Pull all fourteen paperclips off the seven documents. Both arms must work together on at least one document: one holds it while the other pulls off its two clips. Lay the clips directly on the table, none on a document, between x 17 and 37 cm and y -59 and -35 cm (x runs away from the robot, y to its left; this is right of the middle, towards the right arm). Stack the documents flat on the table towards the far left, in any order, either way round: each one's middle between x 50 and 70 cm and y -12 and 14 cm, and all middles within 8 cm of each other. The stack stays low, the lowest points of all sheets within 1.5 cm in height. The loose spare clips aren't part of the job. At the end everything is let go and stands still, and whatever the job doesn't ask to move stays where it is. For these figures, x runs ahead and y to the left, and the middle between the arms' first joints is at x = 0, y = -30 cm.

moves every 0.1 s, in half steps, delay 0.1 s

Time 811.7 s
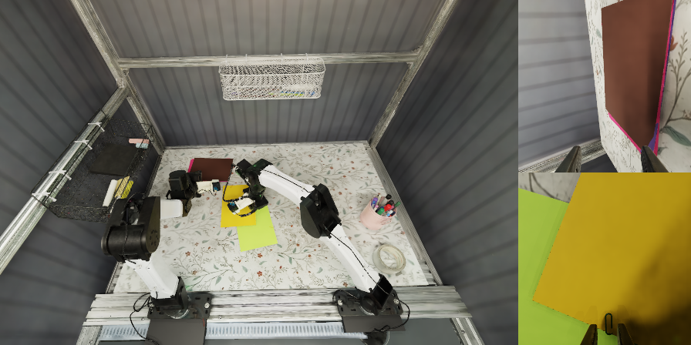C552 R485701356483598487450502586017 L428685390508543590497590457046

R501494502
R499494504
R499494504
R499494504
R501496504
hold
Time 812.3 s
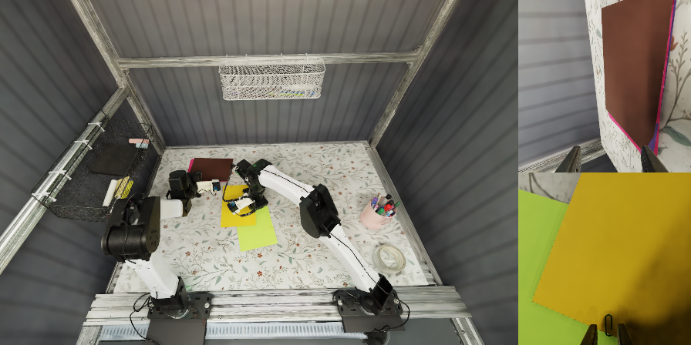C552 R485701356482598487450502586017 L428685390508543590497590457046

hold
R505504503
R508510506502498499500
R507510504
R505506503
R501506504
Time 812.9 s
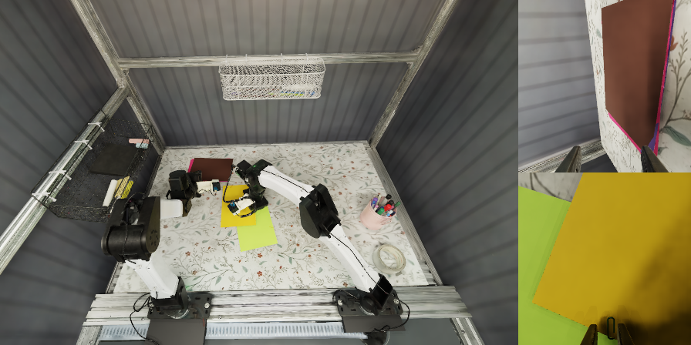C552 R486702355483598487449503586017 L427685390508543590497590457046

R502506506
R502506506
R501508504
R501508504
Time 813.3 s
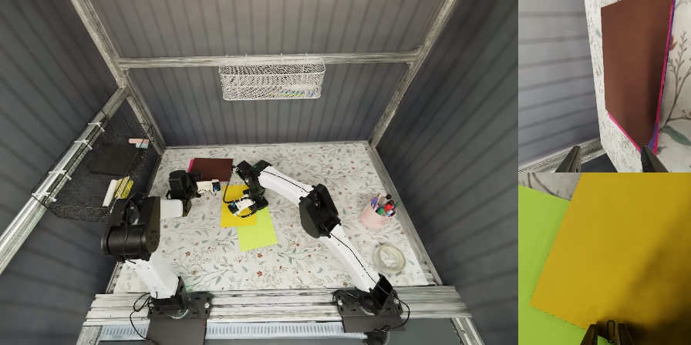C552 R486702355483598487449503586017 L427685390508544590497590457046

R501510504
R503510503
R503512503
R502512506
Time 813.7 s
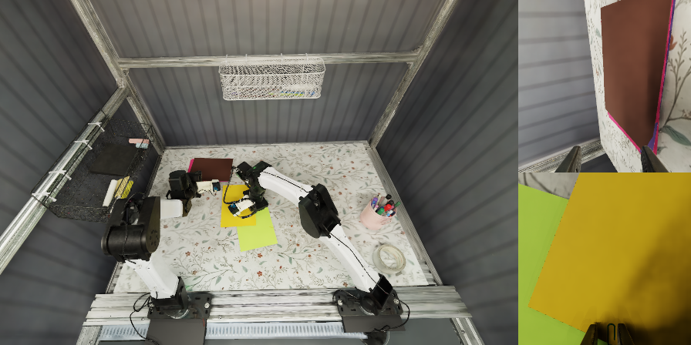C552 R486704355483598487449503586017 L427685390508544590497590457046

R502514506
R502518506
R502520506
R502522506
R501522504
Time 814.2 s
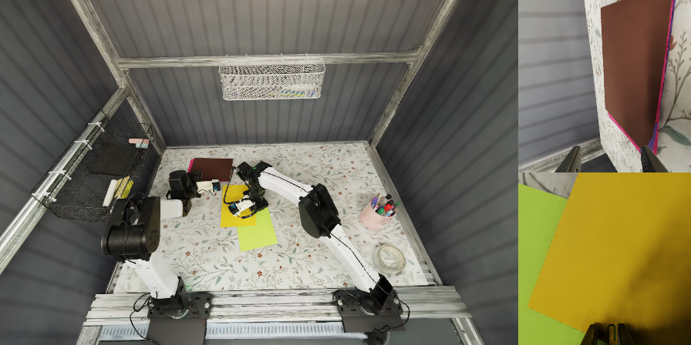C552 R486704355483598487449503586017 L427685390508544590497590457046

R503522503
R503522503
R503522503
R503522503
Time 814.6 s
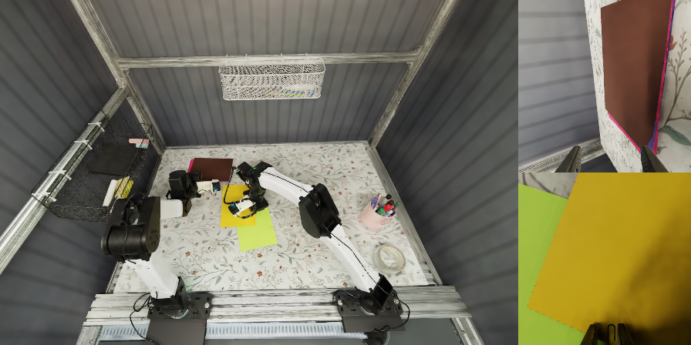C552 R486704355482598487449502586017 L427685390508544590497590457046

R503522503
R503522503
R503522503
R503522503
R503522503
R503522503
R503522503
R503522503
R503522503
R502522506
R502522506497500497500
R502522506497500497495
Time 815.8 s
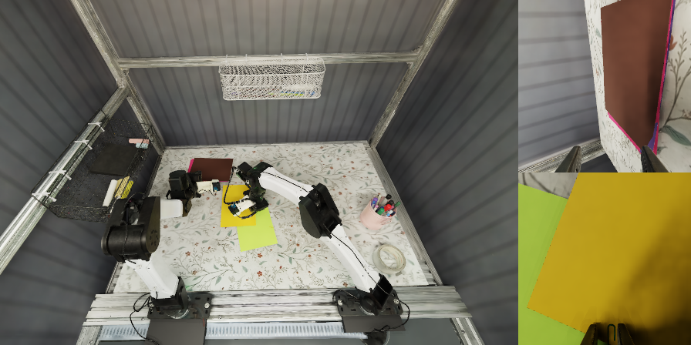C552 R486704355482598487449502586017 L427685390508544590497590457046

R500522508499500498495
R502522506499500498494
R502522506499500498495
R503522503
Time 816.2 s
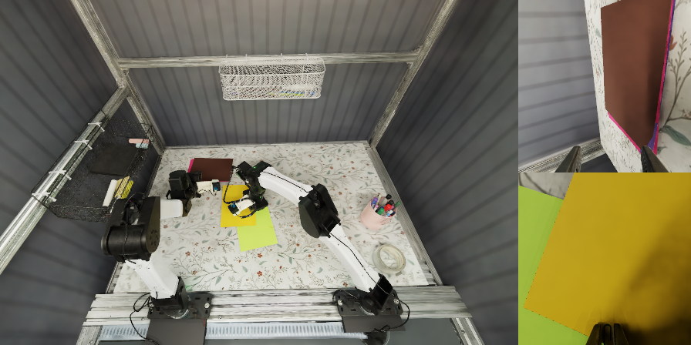C552 R485704356482598487448502586009 L427685390508544590497590457046

R503522503
R505522503
R504522501
R504520501
R505520503501500498495
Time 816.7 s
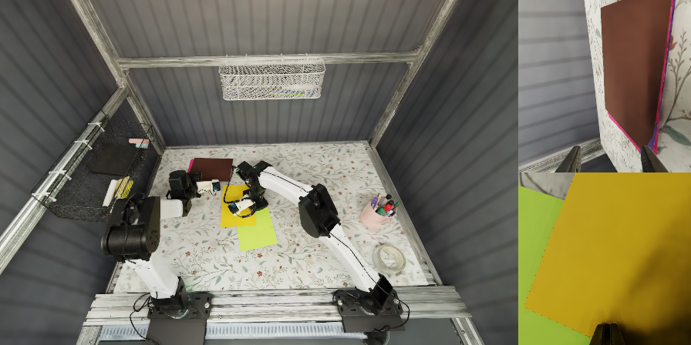C552 R485704356482597486448502586007 L427685390508544590497590457046

R505518503501500498495
R505520503501500498495
R505520503501500498506
R505520503
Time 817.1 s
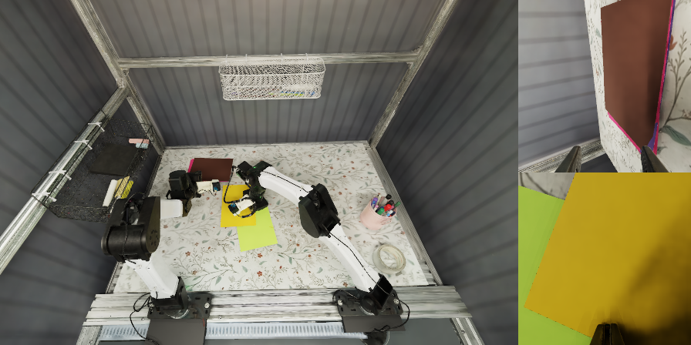C552 R485704356482597486448502586006 L427685390508544590497590457046

R504520501
R505520503
R505520503
R505520503
R505518503
R505520503
R504520501
R505520503
R505520503
R504520501
R502504501 L519498486503510497500
R502490501 L540496472505522495500
R508462498 L561494456508536492500
R512432497 L574486446512544491500
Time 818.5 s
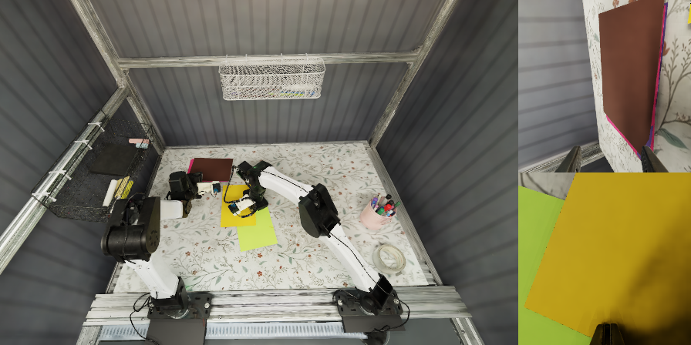C552 R485704356482597486448503586006 L429686388512544589497590456046

R514428496 L564478460514538492500
R527410486504502499500 L567474459516540491500
R545400475 L575474455518544489500
R545396475 L569478456514540492500
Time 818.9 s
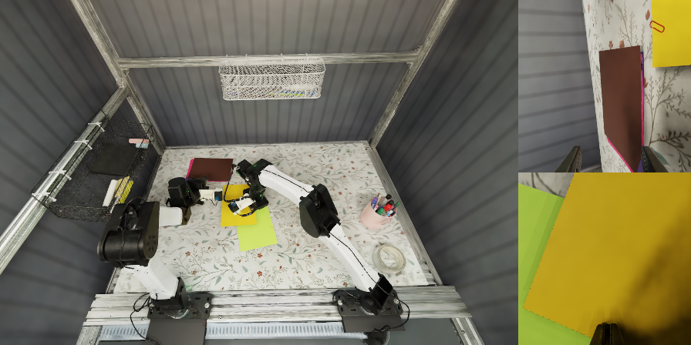C552 R487702355484597484448505586006 L437685382529540587495592460046

R553390475509504504500 L571478456514542492505
R560400469510504508500 L571476456516542491505
R565418466510502506500 L566480455514540492500
R562424470512502507500 L566482453514540492500
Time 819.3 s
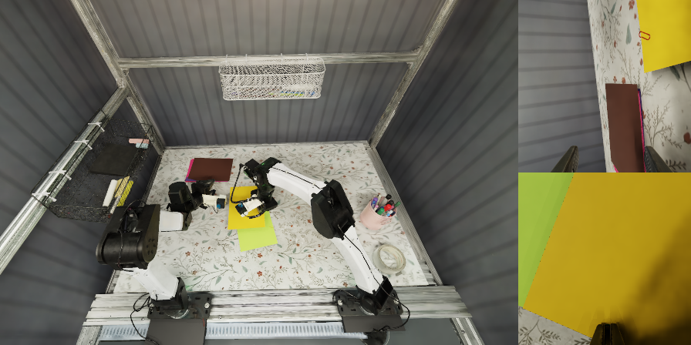C552 R497695348486597482450509586006 L446684376545534582493594465051

R560426475515502508500 L564480453514540492500
R568428467513502509500 L565480449514540490500
R550432478513500509500 L552486457511532493500
R550432478515500508500 L552486457511532493500
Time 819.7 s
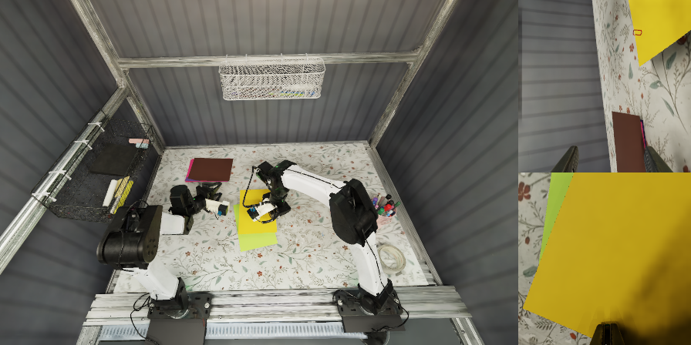C552 R508691342486597482452509587006 L454682371560528575492595471051

R553438473513500509500 L554488456511532493500
R572440460510502506500 L559490449511536493500
R555440473510502508500 L548496456509530493500
R555440473512500507500 L546498456507530494500
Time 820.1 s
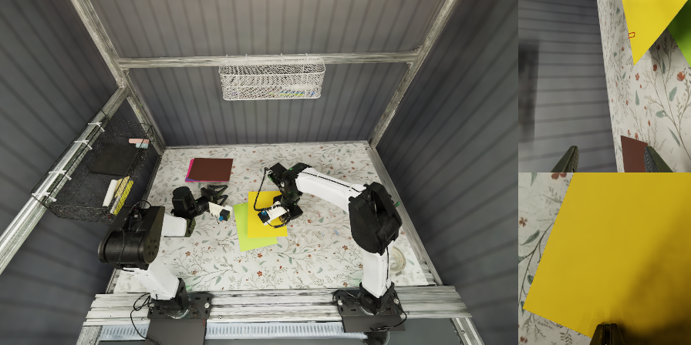C552 R517688337485597483453508588006 L461680366570522567492597477051

R557444468512500507500 L549502453507532494500
R574446453509500504500 L556506447506536492500
R557448466509500504500 L545512452502530493500
R556448468509500504500 L552508446504534493506
